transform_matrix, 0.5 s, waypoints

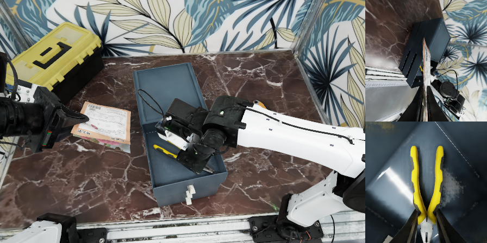R 158 -42 174, 18 17 -97, 80 -60 4, 34. L 173 186 355, 41 -56 -72, 48 -54 69, 6. Camera -121 1 777, 55 -4 -83, -7 -100 0
right matrix: 0.571 0.801 0.178 0.158 0.783 -0.597 0.173 -0.042 0.245 0.040 -0.969 0.174; gripper: 0.034
left matrix: 0.775 0.482 0.409 0.173 0.630 -0.536 -0.562 0.186 -0.052 0.693 -0.719 0.355; gripper: 0.006

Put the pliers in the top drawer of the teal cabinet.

right matrix: 0.577 0.802 0.156 0.154 0.777 -0.598 0.199 -0.039 0.253 0.006 -0.968 0.175; gripper: 0.049
left matrix: 0.776 0.481 0.409 0.173 0.629 -0.536 -0.564 0.186 -0.052 0.694 -0.718 0.355; gripper: 0.000
